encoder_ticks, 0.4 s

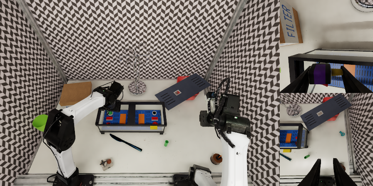R joints -16 56 70 -69 -9 -13, 236 -343 269, 58 0 -81, 0 -100 0, 31. L joints -30 109 88 -55 -18 -25, 387 145 121, 36 15 -92, -1 -99 -16, 66. Camera -119 -37 889, 63 0 -78, 0 -100 -1
1867,2690,2849,1267,1942,1899,31,1708,3285,3054,1425,1838,1762,66

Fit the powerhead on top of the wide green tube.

1867,2690,2849,1267,1942,1899,31,1702,3285,3057,1419,1843,1751,59
